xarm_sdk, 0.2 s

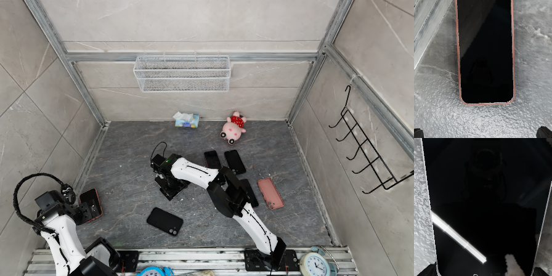R 274 81 24, 2 5 -100, 71 -70 -2, 71. L 147 432 89, 36 20 -91, 49 -87 0, 91. Camera -117 -57 888, 64 -1 -77, -1 -100 0
right.set_servo_cartesian([274.3, 80.8, 24.1, -179.0, -2.9, 45.5])
right.set_gripper_position(659)
left.set_servo_cartesian([147.4, 431.9, 89.1, 179.9, -24.3, 29.7])
left.set_gripper_position(845)

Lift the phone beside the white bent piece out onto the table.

right.set_servo_cartesian([281.2, 81.3, 22.2, -179.8, -3.9, 45.2])
right.set_gripper_position(612)
left.set_servo_cartesian([147.5, 432.1, 89.5, 179.9, -24.3, 29.7])
left.set_gripper_position(850)
